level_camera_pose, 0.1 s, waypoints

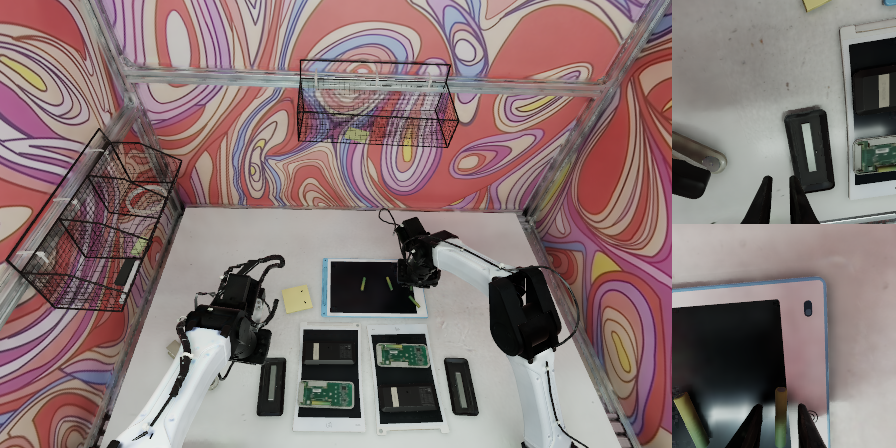R 234 874 561, 2 97 25, 100 0 -9, 26. L -158 777 322, 4 97 23, 99 0 -15, 11. Camera 894, 2 75 66, 100 -3 0
R559719390502597525600500491026 L460694331504597523599500485011

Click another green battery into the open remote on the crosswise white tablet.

R559718390502597525600501491000 L460694330503597523599500485011
